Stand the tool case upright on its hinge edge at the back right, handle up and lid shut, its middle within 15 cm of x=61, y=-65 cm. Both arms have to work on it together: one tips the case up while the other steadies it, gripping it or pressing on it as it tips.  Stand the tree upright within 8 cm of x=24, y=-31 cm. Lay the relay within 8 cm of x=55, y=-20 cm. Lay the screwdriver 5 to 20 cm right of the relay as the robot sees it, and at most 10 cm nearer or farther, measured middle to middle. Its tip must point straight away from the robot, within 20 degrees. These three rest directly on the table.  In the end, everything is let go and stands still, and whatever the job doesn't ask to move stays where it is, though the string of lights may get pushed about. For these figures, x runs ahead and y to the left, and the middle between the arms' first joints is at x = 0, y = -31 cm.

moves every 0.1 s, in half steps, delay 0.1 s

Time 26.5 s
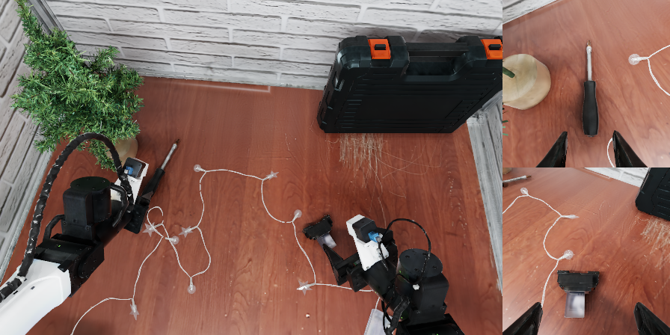C565 R543668285461555574587496548087 L434670312513569571591519464044

R496534468484502502500 L489504489
R497530472486500500500 L495502492
R499526476486500498500 L497500492
R502526478487500495500 L499500494
R502526478487500495500 L499500494
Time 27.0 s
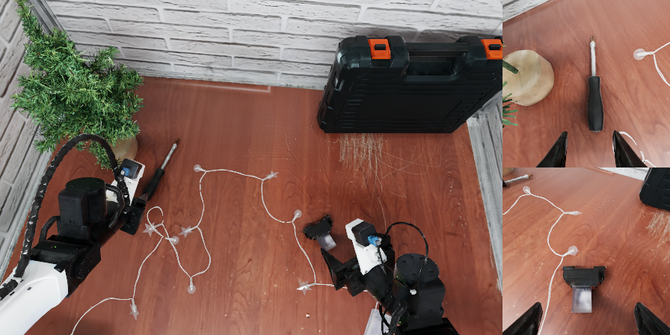C565 R542669284461555574588500547087 L432670311512570570591520464044

R504526477487500495500 L499500494
R504526479487500495500 L499500494
R504526481487500495500
R502520486490500497500
R503514490494498499500
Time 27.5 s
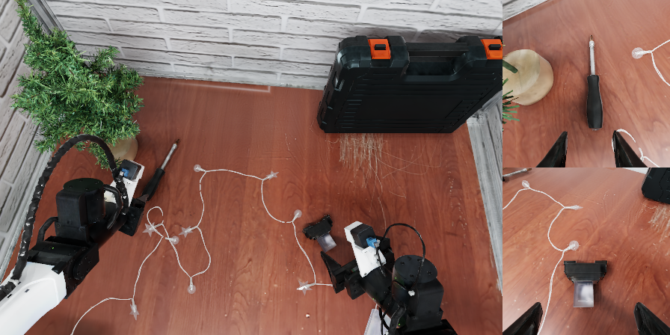C565 R543671282461558572588500547087 L432670311513570570591519463044

R502506496
hold
hold
R498496502
R498496502
R498498502
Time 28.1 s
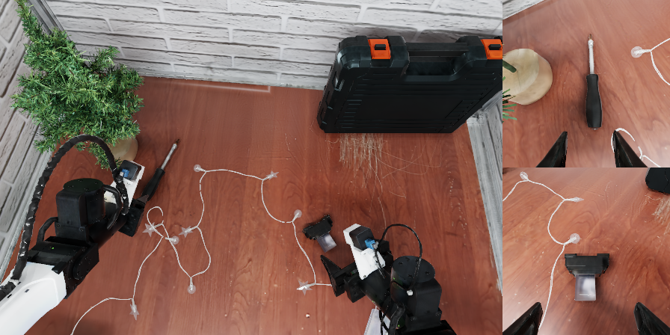C565 R543673281462560570588501547087 L432670310514571569591519463044

R498498502
hold
hold
hold
hold
